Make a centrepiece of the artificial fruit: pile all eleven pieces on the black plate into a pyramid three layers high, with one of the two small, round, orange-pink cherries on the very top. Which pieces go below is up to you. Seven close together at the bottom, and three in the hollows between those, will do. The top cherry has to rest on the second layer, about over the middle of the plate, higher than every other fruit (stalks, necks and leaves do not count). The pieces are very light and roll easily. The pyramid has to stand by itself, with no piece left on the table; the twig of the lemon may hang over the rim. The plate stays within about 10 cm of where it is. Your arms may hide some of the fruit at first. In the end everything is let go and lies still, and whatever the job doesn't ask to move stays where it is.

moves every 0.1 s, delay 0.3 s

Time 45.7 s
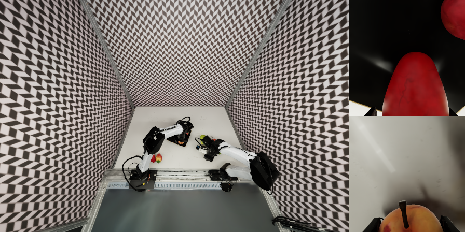C551 R569717312501600499549500587051 L514713345500600500600500508063

R499499500500499500494
R500499500500500500507
hold
R500484501 L500493500
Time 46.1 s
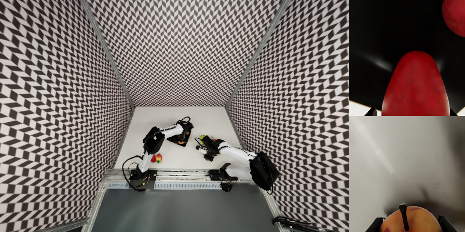C551 R569717312501600500549500587048 L514713345500600500600500508063

R500469501 L500486500
R500456501 L500479500
R501464499 L501479501
R497463501499499500500 L494464498501496499500
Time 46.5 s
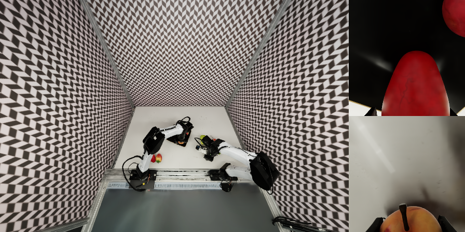C551 R569716313501600499549500587048 L514713345500600499600501508063

R492458504498498501500 L485451493501492500500
R481462515499498503500 L473452487501490499500
R474473521499498503500 L465456484503489498500
R472488521497498502500 L458469481502489498500
